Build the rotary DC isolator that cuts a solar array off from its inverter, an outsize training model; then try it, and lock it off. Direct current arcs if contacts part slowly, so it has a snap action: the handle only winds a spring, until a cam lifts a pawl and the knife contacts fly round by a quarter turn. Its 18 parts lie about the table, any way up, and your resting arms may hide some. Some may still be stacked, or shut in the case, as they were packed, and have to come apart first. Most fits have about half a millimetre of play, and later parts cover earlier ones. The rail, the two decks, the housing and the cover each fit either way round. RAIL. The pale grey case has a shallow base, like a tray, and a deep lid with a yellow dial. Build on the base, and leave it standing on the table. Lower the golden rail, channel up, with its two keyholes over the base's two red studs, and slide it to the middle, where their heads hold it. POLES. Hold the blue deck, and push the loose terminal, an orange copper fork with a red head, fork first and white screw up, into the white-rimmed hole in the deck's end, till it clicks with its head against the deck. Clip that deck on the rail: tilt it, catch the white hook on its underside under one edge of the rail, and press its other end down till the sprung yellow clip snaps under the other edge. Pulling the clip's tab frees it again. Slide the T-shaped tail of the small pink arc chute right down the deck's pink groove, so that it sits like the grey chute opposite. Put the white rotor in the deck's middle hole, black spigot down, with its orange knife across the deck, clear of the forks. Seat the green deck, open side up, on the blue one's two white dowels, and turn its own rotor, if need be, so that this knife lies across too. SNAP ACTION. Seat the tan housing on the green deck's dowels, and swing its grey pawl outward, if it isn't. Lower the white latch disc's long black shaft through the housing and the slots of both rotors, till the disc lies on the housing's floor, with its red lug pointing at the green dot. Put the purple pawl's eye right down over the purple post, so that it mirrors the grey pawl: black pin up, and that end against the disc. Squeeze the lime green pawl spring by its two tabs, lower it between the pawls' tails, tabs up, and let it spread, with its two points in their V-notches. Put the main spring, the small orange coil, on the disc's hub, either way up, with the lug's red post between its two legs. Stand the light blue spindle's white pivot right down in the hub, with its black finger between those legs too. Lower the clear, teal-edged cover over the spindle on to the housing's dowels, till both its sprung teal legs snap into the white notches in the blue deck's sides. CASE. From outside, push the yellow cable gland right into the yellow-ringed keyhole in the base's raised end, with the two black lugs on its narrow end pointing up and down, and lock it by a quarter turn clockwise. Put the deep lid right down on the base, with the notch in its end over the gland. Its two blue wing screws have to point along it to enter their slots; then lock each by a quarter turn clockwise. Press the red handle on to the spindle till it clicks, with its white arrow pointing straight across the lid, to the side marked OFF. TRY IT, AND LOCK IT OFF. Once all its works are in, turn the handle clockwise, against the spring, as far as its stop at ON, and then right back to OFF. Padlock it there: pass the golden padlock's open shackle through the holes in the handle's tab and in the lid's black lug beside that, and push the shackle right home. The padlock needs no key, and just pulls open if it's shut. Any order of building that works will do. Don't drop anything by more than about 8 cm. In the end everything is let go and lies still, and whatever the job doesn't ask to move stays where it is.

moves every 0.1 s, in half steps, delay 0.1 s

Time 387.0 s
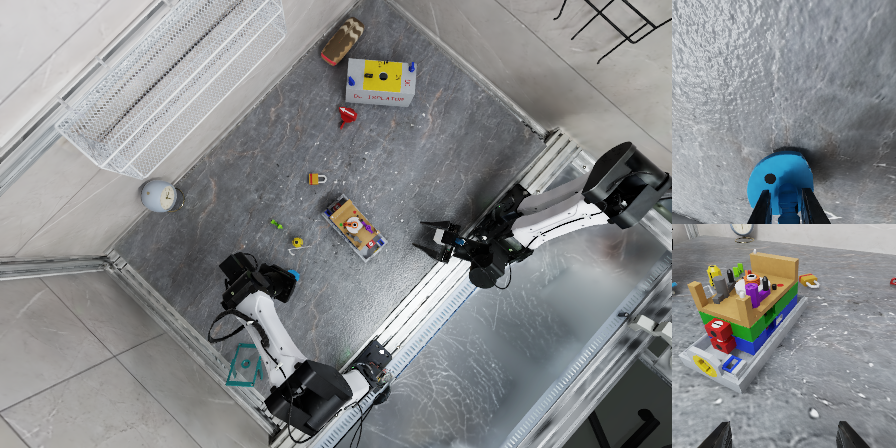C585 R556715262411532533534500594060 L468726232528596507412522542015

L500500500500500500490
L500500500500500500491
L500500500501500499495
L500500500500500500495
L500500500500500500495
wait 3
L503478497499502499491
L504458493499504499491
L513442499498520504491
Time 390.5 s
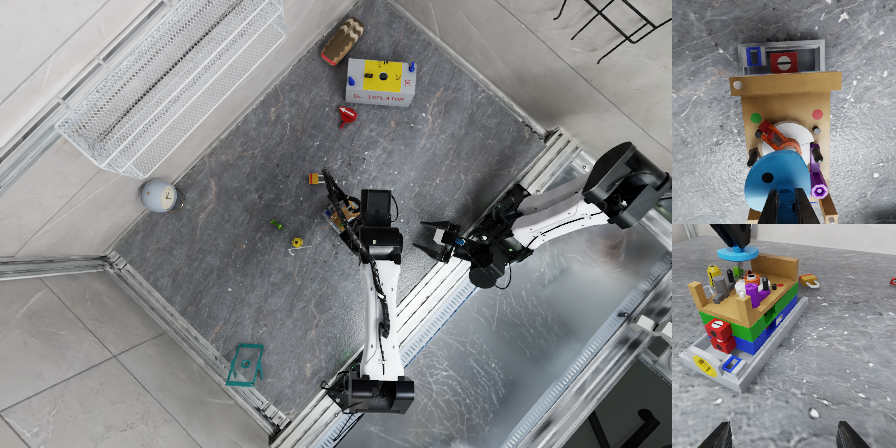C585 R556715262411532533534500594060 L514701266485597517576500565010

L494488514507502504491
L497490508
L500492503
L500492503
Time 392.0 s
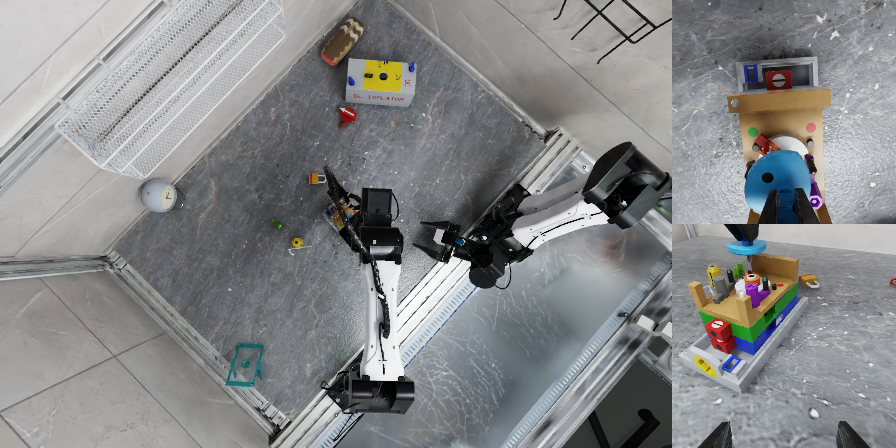C585 R556715262411532533534500594060 L513700268483596521577500564010

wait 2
L500504497
L503506497
L503510497
L503514497
L502516496
L503520494499498499491
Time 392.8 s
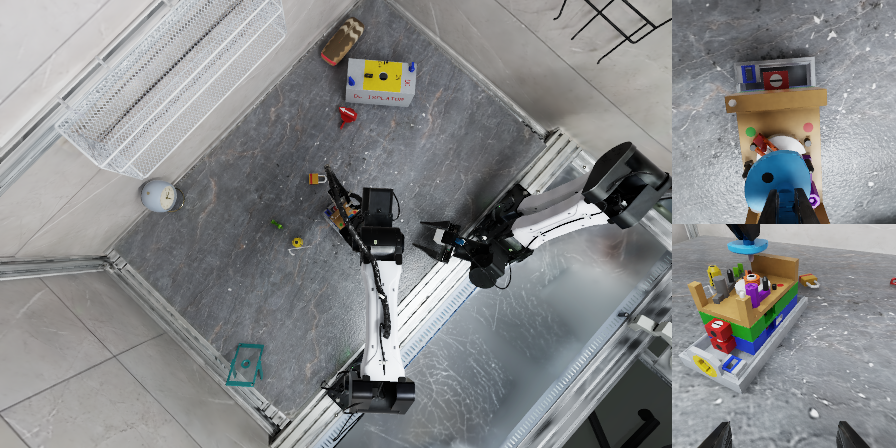C585 R556715262411532533534500594060 L513700268483596521577500563010

L502520493
L503514494
L502512496
L502512496
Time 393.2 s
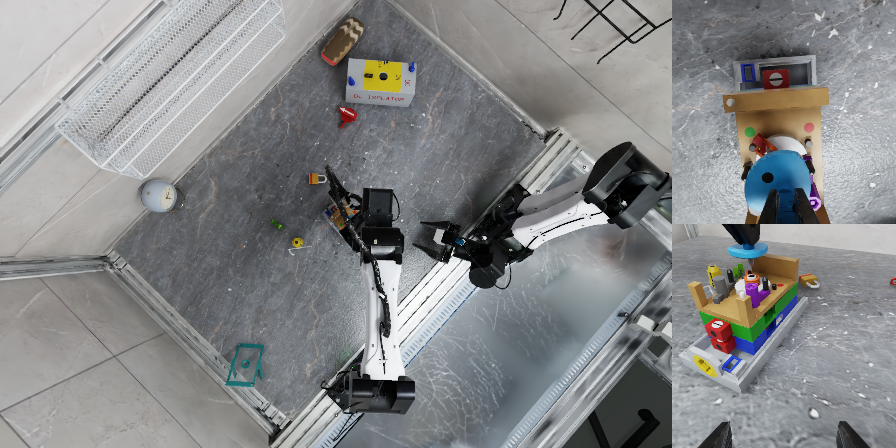C585 R556715262411532533534500594060 L513701268483596521577500563010

L502512496
L502512496
L502510496
L500504497
hold
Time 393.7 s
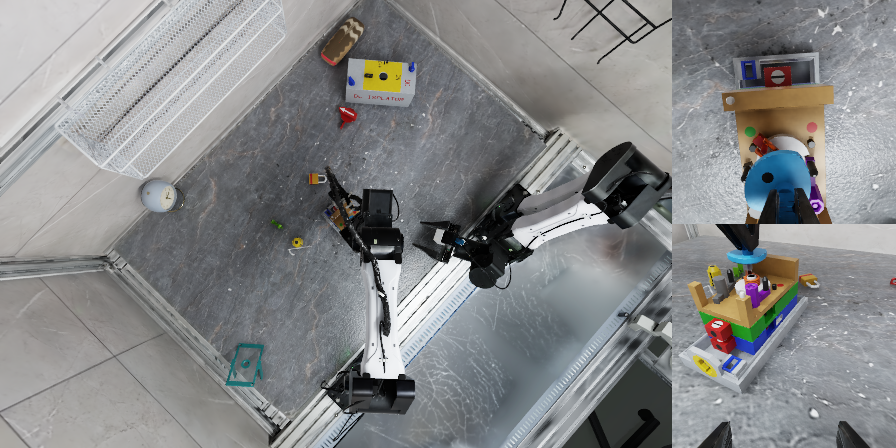C585 R556715262411532533534500594060 L513702268483596520577500564010

hold
hold
hold
hold
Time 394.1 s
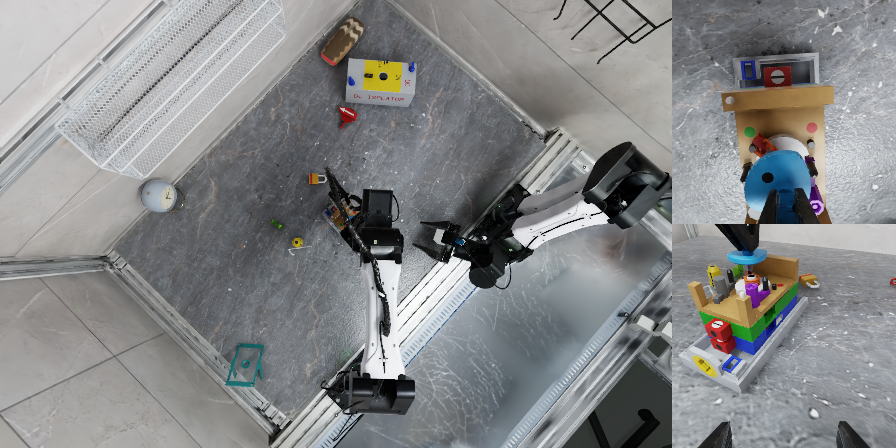C585 R556715262411532533534500594060 L513702268483596521577500564010

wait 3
L499504501
L499508501
L499512501
L499516501
L499518501
L498518504
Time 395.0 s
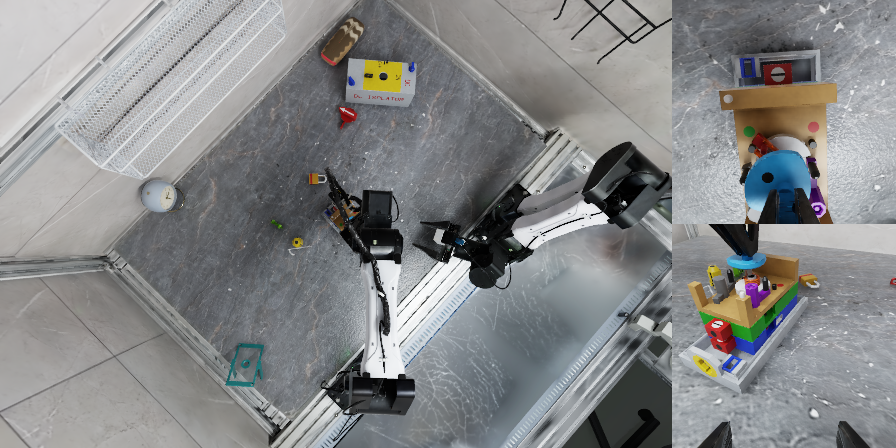C585 R556715262411532533534500594060 L514704267483596520577500564010

L499520501
L497520500
L499516499
L500508500
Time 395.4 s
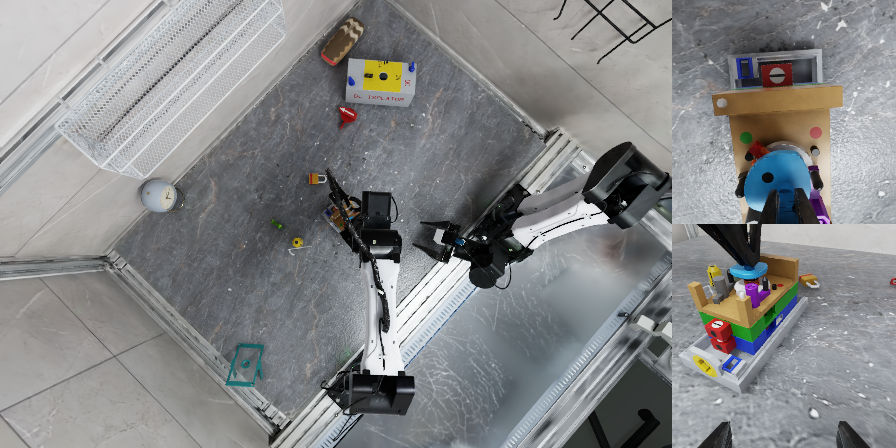C585 R556715262411532533534500594060 L514706268483596521577499564010

L500504500
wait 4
L499502499499500499515
L500502500499500499515
L500502500499500499513
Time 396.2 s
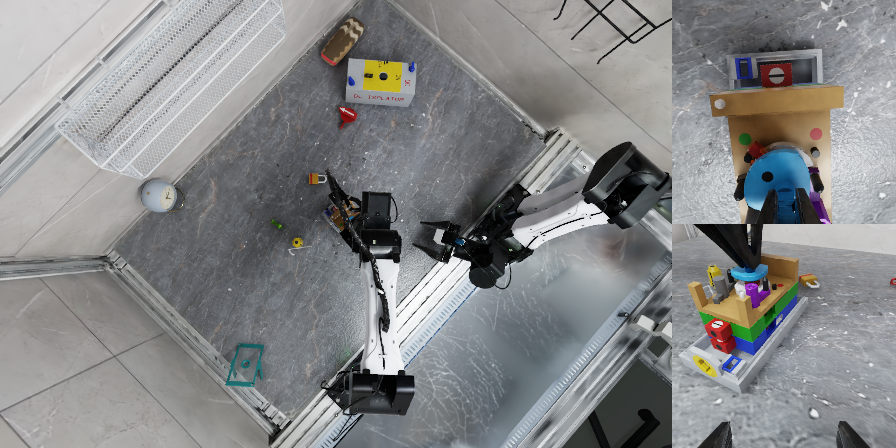C585 R556715262411532533534500594060 L514707268483596521577499564017

hold
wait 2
L502492490496500501500
L503480480491500503500
L506456480493500501500
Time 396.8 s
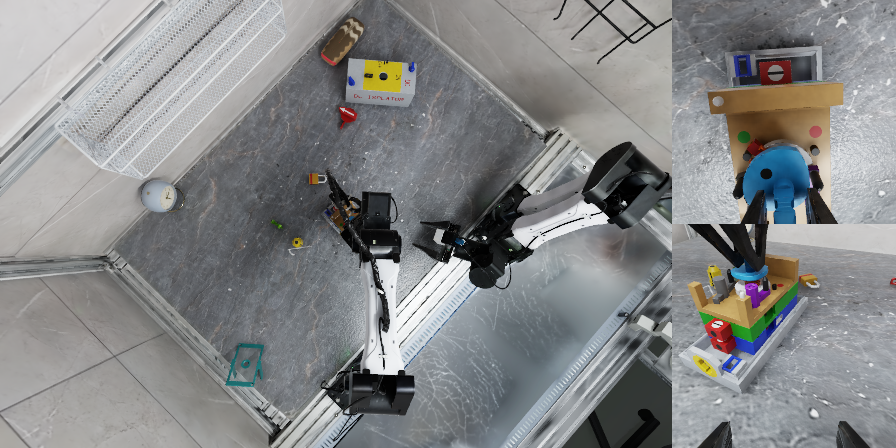C585 R556715262411532533534500594060 L514707267484597520577500564024

L505434487499500501500
L504430493501504501500
L500436492500510500500
L485452487494522500500
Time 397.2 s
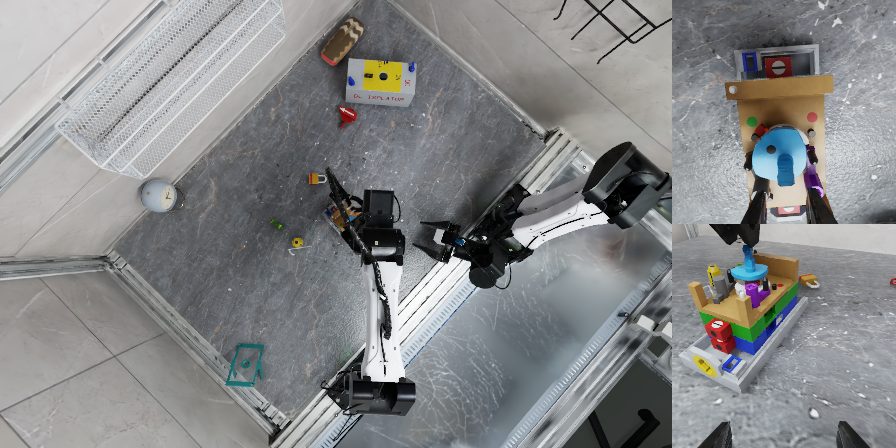C585 R556715262411532533534500594060 L514700266484597519577500564024

L472466485490536498500
L444474487486556497500
L417478494486570494500
L394484504489586494521
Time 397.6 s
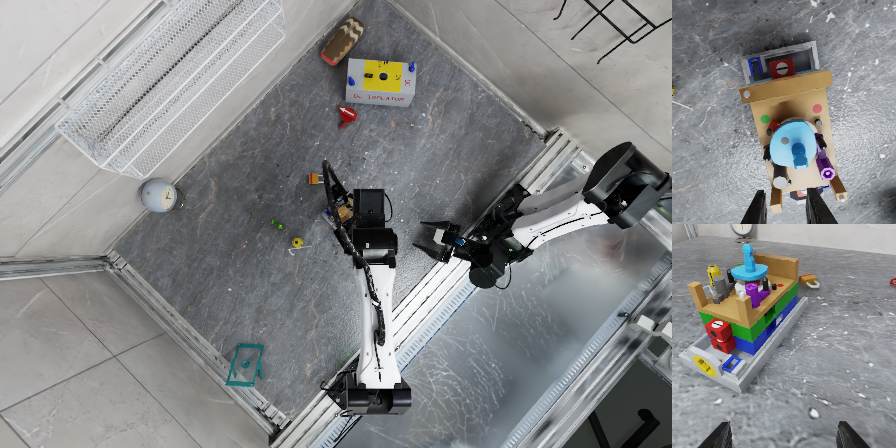C585 R556715262411532533534500594060 L509694265489598518587501550024

L385502510492598494521
L381534511493606496511
L379554509496610496500
L382574510500608494500
